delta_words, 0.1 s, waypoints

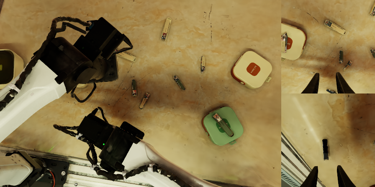R -42 697 -20, 0 100 1, 52 -1 85, 32. L -98 617 179, 10 97 22, 99 -12 6, 28. Camera 767, 0 98 18, 100 0 0

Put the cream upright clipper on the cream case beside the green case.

R left 3 down 25 near 2 tipnear 1 ccw 2 open 1 L tipaway 0 open 1
